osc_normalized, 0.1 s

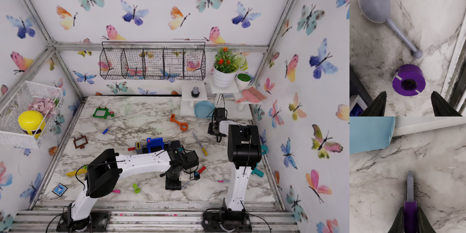R 474 -331 16, 48 -13 -87, -25 -97 0, 16. L 158 -75 55, 0 1 -100, -100 -1 0, 65. Camera -125 -75 881, 63 -1 -77, 0 -100 1

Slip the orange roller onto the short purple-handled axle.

[0.000, 0.000, 0.000, 0.000, 0.000, 0.000, 1.00, 0.053, 0.105, 0.088, 0.013, 0.004, 0.061, -0.22]
